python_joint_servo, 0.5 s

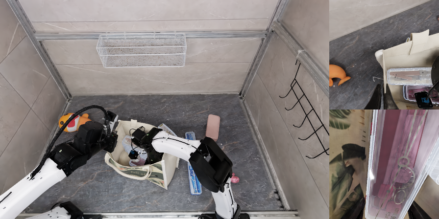R joints 52 113 84 -62 -5 -21, 211 -11 58, -9 3 -100, 95 -29 -9, 62. L joints -33 59 52 -30 -13 0, 294 153 235, 76 -24 -61, -39 -91 -13, 3. Camera -130 -61 886, 65 0 -76, 0 -100 -1
right.servo_j([0.904, 1.979, 1.464, -1.088, -0.083, -0.371])
right.gripper.move(0.062)
left.servo_j([-0.575, 1.038, 0.912, -0.531, -0.223, -0.001])
left.gripper.move(0.003)

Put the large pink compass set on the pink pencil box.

right.servo_j([0.936, 1.963, 1.443, -1.064, -0.003, -0.335])
right.gripper.move(0.046)
left.gripper.move(0.000)
